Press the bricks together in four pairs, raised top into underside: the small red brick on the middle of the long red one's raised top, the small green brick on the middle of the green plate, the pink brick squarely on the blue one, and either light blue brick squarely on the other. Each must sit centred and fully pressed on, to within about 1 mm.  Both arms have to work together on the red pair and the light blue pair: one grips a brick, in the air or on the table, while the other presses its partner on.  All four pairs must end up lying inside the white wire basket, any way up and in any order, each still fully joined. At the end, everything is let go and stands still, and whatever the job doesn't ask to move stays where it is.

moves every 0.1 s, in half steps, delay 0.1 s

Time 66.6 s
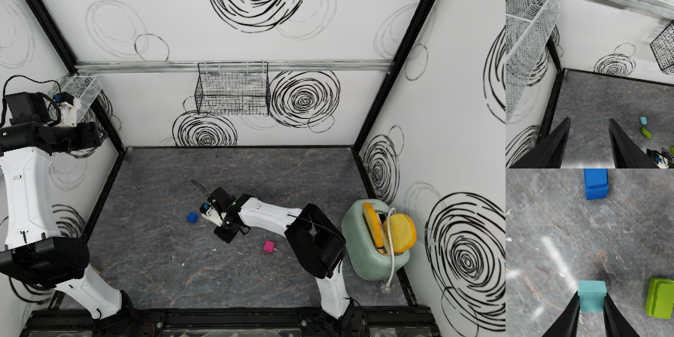C550 R480709357464591522559504581030 L391631392512568573597477505055

R552390660551548577490 L586570577480492493500
R571388649556546574490 L591578567478492495500
R585384638559546572490 L594582560477490497500
R600376620563542567490 L596582552478490499500
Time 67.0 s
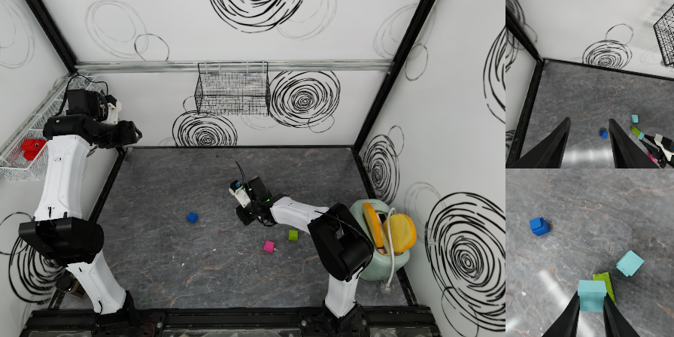C550 R495705373452576544575509565030 L408643402517576563597474505055

R608364606569540564490 L599580545480490502500
R618354583575538560490 L605582535480490505500
R625346565578536556490 L606582529481490507500
R620344540578532549490 L607584520482492509500
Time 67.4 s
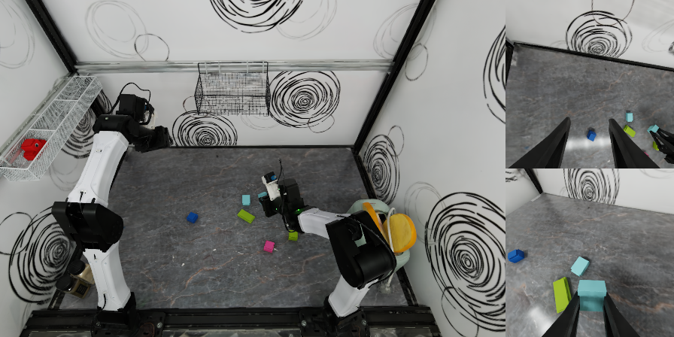C550 R520698383453549573587516546030 L432659408519583552597475504055

R616342526577530543490 L607586511483492510500
R584354515569520533490 L606588502482490513500
R561368508562514526490 L607586499485490514500
R528388509548506518490 L607588487486492515500
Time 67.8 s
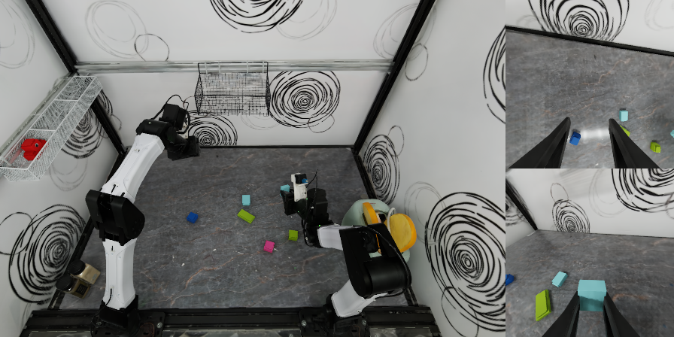C550 R533689385458529586591518538030 L451672408517588544598479504055

R514406508538502512490 L604590479487492517500
R505418509531502509490 L601590470488492519500
R507428508527502507490 L600590468491492520500
R509434507525502506490 L596590458492492521500
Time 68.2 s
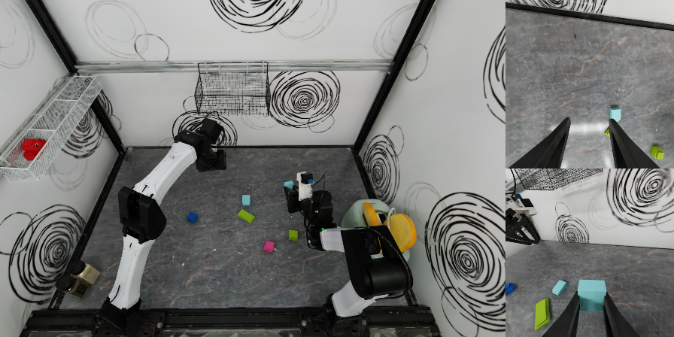C550 R534685385457522588590518539030 L472687403513593535599485502055

R508438505522502505490 L595590452495492522500
R508446505519502505490 L582588451497492523500
R504462502514502503490 L570588453499492522500
R502482503508500502490 L543578470502492520500
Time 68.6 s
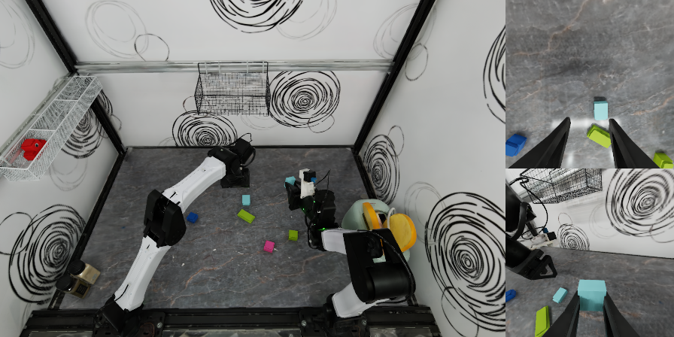C550 R534678385458513590590517540030 L491701392507595530600493499055

R501496502 L524572486505490516500
L500554500505490513500
R500506500 L484546508504488511500
R500508500 L480534510504490511500
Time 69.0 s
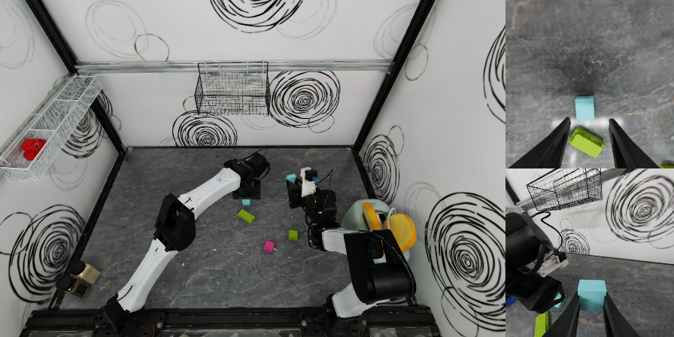C550 R535676386457510590590516541030 L497709389504595530600496499055

R500510500 L481526507503492510500
R500508500 L481522507503492510500
R500508500 L479522503502492511500
R500508500 L479518503502492511500
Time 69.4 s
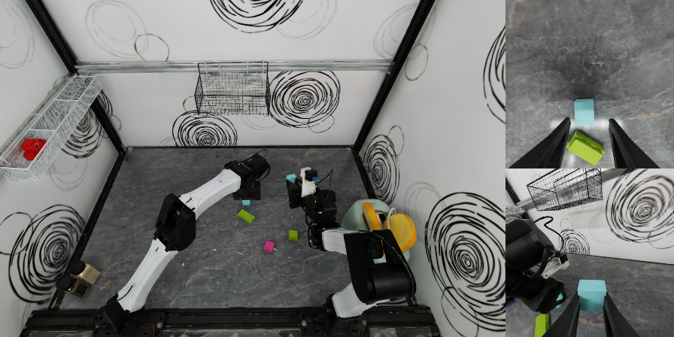C550 R535676386457510590590516541030 L497710390504595531600495499055

R500508500 L479518503502494511500
R500508500 L480518502502494511500
R500508500 L486516499500496507500
R500508500 L491510501
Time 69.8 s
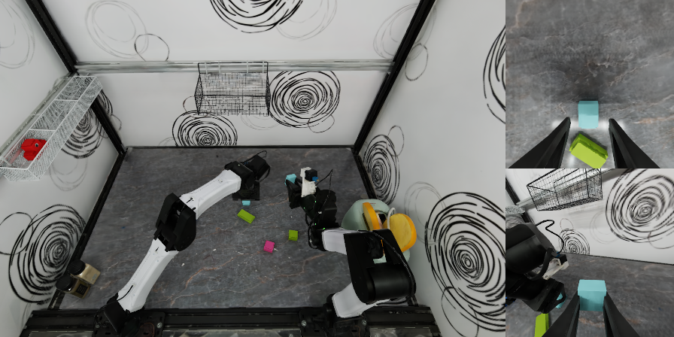C550 R535676386457511590590516541030 L495712390500595532600500502055

R500506500 L496502500
R500504500
hold
hold
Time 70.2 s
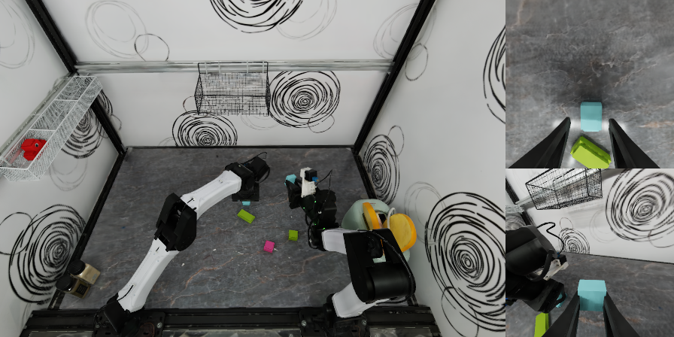C550 R535677386457511590590517541030 L494712390499595532600500502055

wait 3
L501504502
L502510503500498500500
L503522505
L503532505500496500500
L503528505
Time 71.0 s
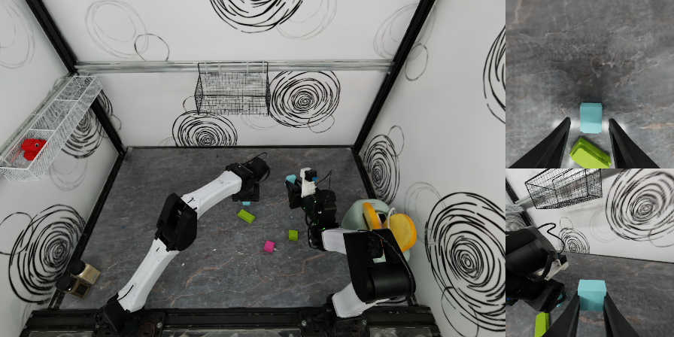C550 R535677386457512590590517541030 L494714390499595532600500503055

L500522504
L500512504
L499506503
L499504503
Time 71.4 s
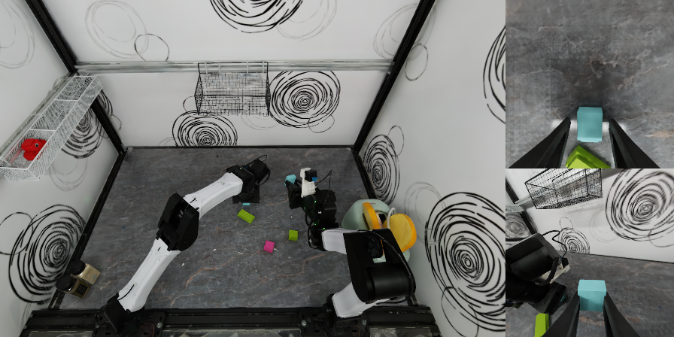C550 R535677386457512590590517541030 L495717391499595532600500504055

L499504503
hold
hold
L499502503500498500460
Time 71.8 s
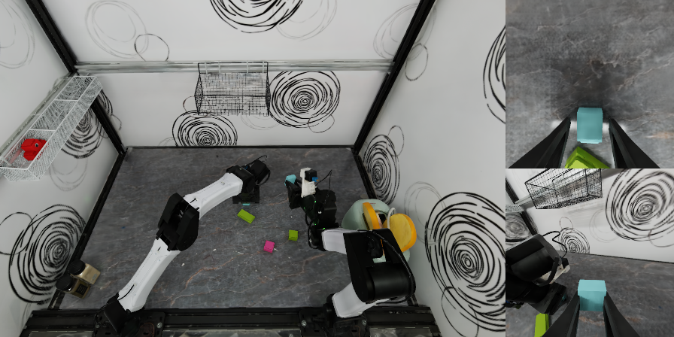C550 R535677386457512590590517541030 L495717391498595532600500504055

L499502503500498500460
L501500502500500500464
L501498502500500500470
L501500502500500500470
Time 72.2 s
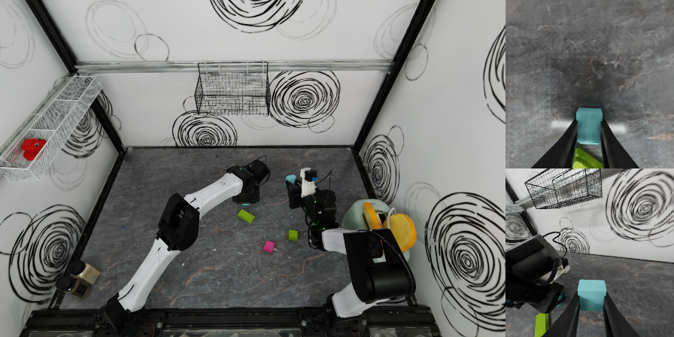C550 R535677386457512590590517541030 L495717391498595532600500504031

L500500500500500500470
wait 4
L499490498
L499480498
L505458504501500495490
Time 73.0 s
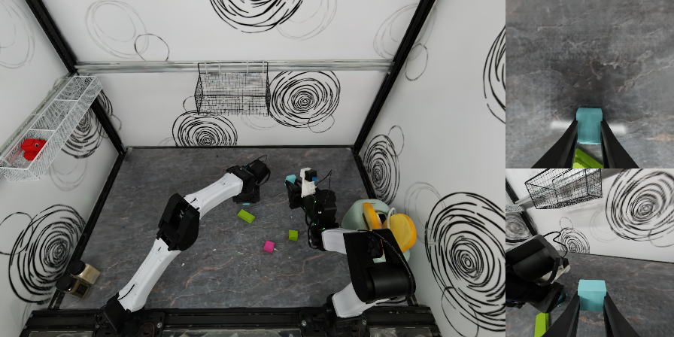C550 R535677386457512590590517541030 L494717391498595532600501504031

L511436510504500488490
L524414525512504469490
L536398532515508451490
R484496496502492503490 L550366540528516427490
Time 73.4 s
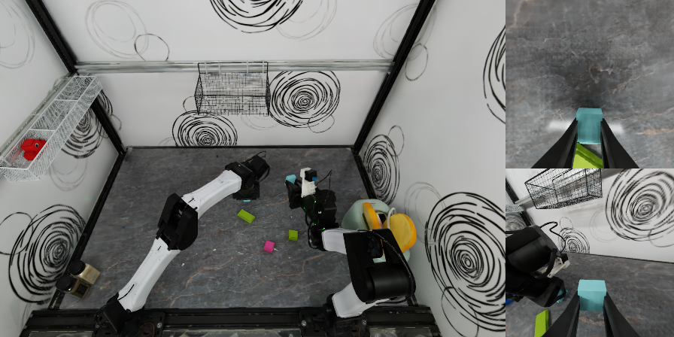C550 R535677386457512590590517541030 L495713393504594533600494505031

R467490492501486506490 L564328552542522407490
R427478476504464514490 L567292546557532396490
R396464462509448523490 L570272542568538392490
R362452441510426529490 L553266510576546398490
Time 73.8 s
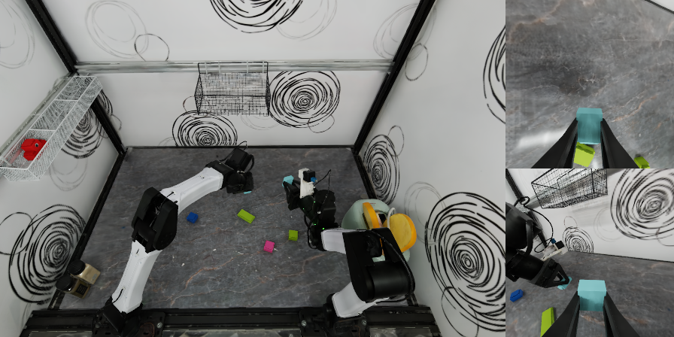C550 R528677383447510584584521550030 L496698397540581544590457498031

R344442423512414532490 L540260485582552404490
R345434402513406529490 L521262453588554414490
R351432384513400529490 L505258431593556421490
R368442365512396523490 L491270403594556432490
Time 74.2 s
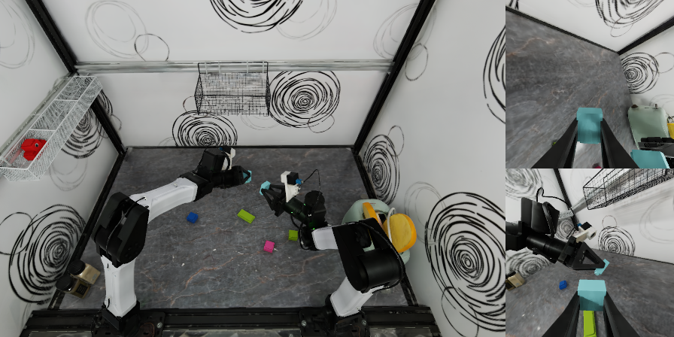C550 R503672369413498549546530583031 L494676391575541552562430465031

R383456351509394518490 L479280384597554440490
R401460354507402512490 L468304361597552449490
R417462366507412508490 L459324347597550456490
R439456402508436505490 L455348336595548464490
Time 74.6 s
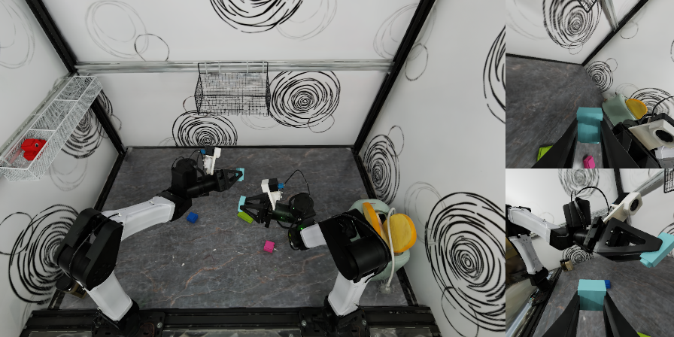C550 R488667349400491503501530595031 L487659375589507544538435434031

R454456434505456501490 L454366330595544471490
R469462467503476501490 L465394341586538476490
R477464486500488500490 L478418355578534481490
R487470494498494501490 L497446390562526486490
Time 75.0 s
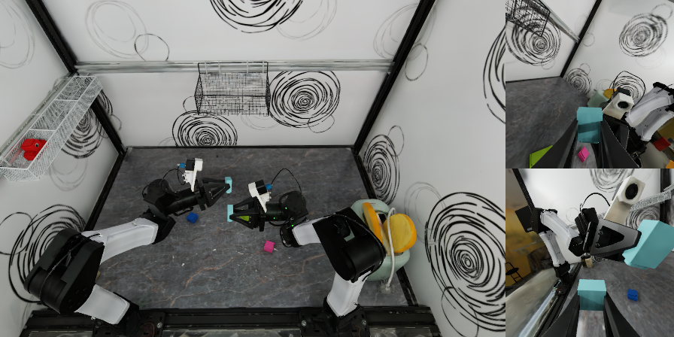C550 R483664344401491490488528595031 L481651357595487530521454414031

R492472495 L508466416549518492490
R494476494 L511472437538512493490
R494478494 L514480450530510496490
R494478494 L509484460525508495490
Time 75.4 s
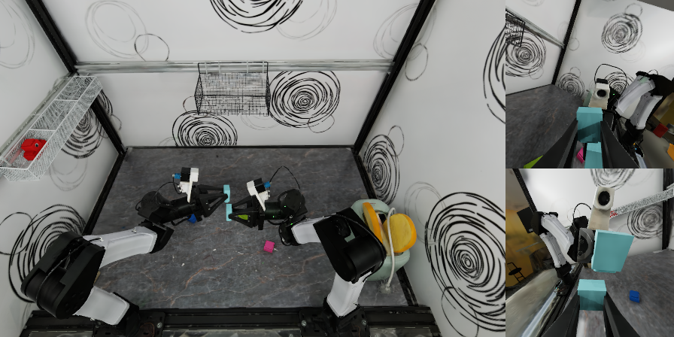C550 R483663344401491490487529595031 L482650352595482525517463409031

R494478494 L505486466521508497490
R494480494 L505486469517508497490
R495488496 L503484470517508497490
L503482470517508497490
